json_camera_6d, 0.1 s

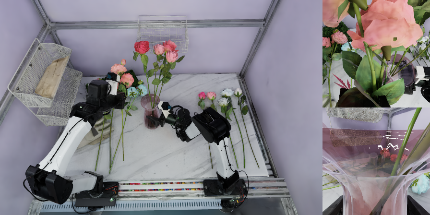R -49 19 1031, -91 -36 20, 41 -75 52, 78. L -169 -51 878, 40 -27 88, 92 10 -39, 4. Camera 994, -1 -56 -83
{"right": {"position": [-0.049, 0.019, 1.031], "rotation": [0.036, -0.555, -0.831, 0.410, -0.750, 0.519], "gripper": 0.078}, "left": {"position": [-0.169, -0.051, 0.878], "rotation": [-0.013, -0.958, -0.286, 0.916, 0.103, -0.387], "gripper": 0.004}}

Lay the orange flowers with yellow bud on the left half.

{"right": {"position": [-0.049, 0.019, 1.032], "rotation": [0.036, -0.556, -0.831, 0.410, -0.750, 0.519], "gripper": 0.070}, "left": {"position": [-0.188, -0.031, 0.912], "rotation": [0.017, -0.989, -0.149, 0.909, 0.077, -0.409], "gripper": 0.000}}
